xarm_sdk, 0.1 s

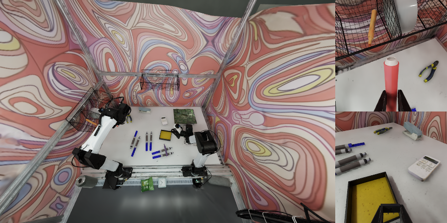R 338 -135 83, 46 83 -32, 87 -49 -2, 24. L 291 354 315, 33 71 -62, 92 -39 4, 14. Camera -135 -55 921, 66 -3 -75, -2 -100 3
right.set_servo_cartesian([338.3, -134.8, 83.1, -175.9, -71.3, 56.8])
right.set_gripper_position(219)
left.set_servo_cartesian([291.3, 353.5, 315.3, 176.2, -51.7, 70.1])
left.set_gripper_position(132)

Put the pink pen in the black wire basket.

right.set_servo_cartesian([338.3, -134.8, 83.2, -176.0, -71.4, 57.0])
right.set_gripper_position(0)
left.set_servo_cartesian([293.7, 409.0, 395.9, 180.0, -68.1, 65.2])
left.set_gripper_position(0)
